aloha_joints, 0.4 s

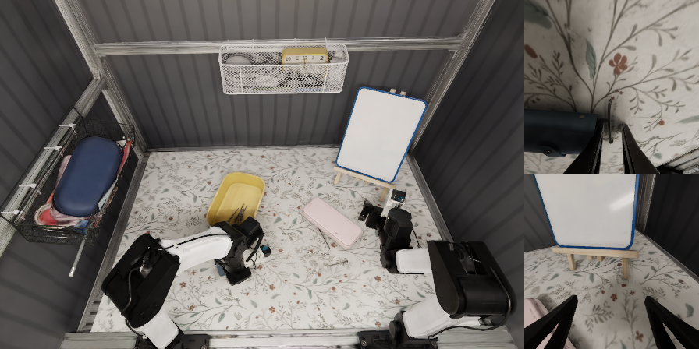R joints -3 91 21 50 9 11, 388 -343 90, 92 -19 -35, -25 -96 -13, 90. L joints -40 96 52 -48 -1 24, 195 136 13, -3 2 -100, -90 -44 2, 22. Camera -102 39 890, 62 1 -78, -1 -100 -2
[-0.702, 1.677, 0.912, -0.842, -0.019, 0.421, 0.25, -0.046, 1.588, 0.361, 0.878, 0.159, 0.184, 1.00]

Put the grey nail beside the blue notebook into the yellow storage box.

[-0.696, 1.686, 0.891, -0.798, -0.020, 0.426, 0.00, 0.127, 1.362, 0.431, 0.387, 0.312, 0.061, 0.92]
